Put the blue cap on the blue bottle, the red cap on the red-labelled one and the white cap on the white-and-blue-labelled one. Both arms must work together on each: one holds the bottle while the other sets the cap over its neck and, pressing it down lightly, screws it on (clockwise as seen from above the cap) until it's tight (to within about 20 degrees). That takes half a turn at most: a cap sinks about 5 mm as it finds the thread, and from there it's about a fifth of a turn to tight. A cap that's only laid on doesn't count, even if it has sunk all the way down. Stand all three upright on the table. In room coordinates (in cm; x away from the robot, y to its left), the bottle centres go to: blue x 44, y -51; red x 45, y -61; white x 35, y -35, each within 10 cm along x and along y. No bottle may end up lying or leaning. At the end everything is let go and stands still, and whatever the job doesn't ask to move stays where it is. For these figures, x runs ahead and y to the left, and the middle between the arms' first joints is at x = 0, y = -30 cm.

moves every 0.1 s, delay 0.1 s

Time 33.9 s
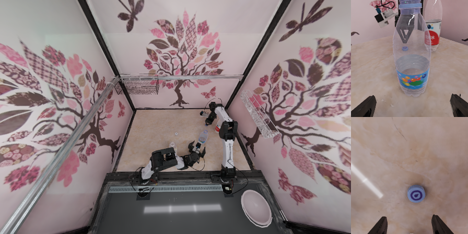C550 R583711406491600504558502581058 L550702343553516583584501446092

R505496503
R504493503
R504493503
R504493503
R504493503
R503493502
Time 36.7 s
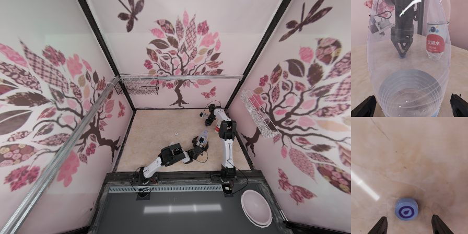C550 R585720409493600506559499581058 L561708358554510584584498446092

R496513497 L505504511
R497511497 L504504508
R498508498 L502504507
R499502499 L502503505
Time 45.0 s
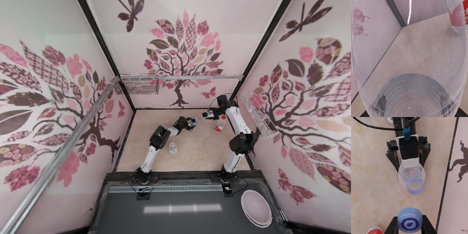C550 R565666389454584529478458588030 L546704404582529549535542416067

R500503501 L513498500504499501490
R500503501 L513499500503499501490
R500503501 L510499500
R500502501 L506499500
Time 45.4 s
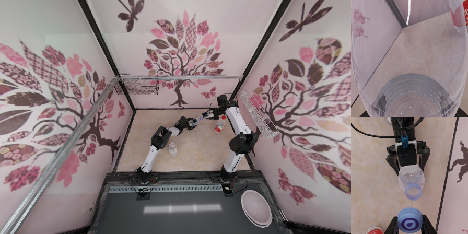C550 R565666389454584529478458588030 L549704404582528550536544417067

R500502501 L503498499
R500502501 L503498499
R500502501 L503498499
L503498499
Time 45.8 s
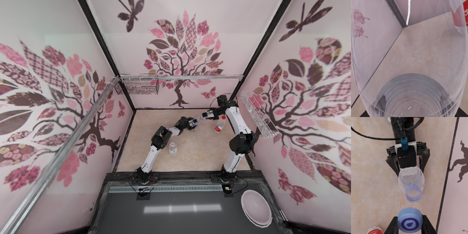C550 R565666389454584529478458588030 L549704405582528551536544418067

L503498498
L503498499
L502498499
L501498500
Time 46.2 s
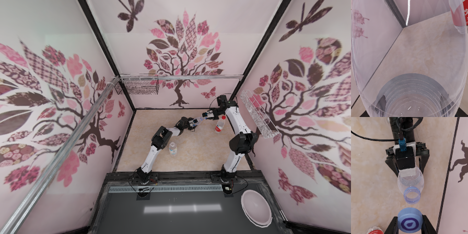C550 R565666389454584529478458588030 L550704404581528551536545418067

hold
hold
R498504503500500500506
R496509505
R493515508
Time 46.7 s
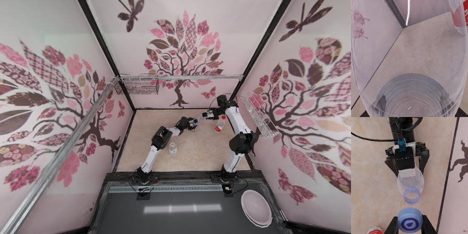C550 R565667390454584529479458588030 L550704404581528551536545418067

R492520510
R491522510
R490522510
R490520508
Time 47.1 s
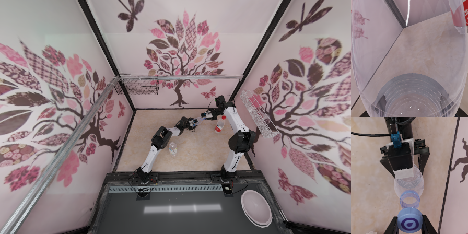C550 R564672393454584529480459589030 L550704404581528551536545418067

R491518506
R493516504
R494515504 L501497500
R497511503495513504500 L501496500
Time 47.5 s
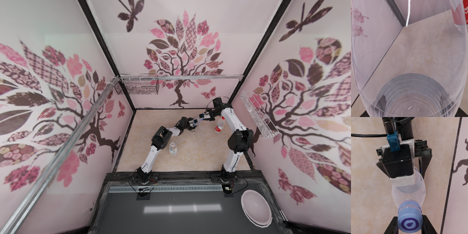C550 R561676394453584529479458589030 L550705404581529551536545418067

R498508502489526508500 L501496500
R499505500482541514500 L501495500
R499501499478552518500 L502491500503501498490
R499497498476558521500 L503487500503501497490
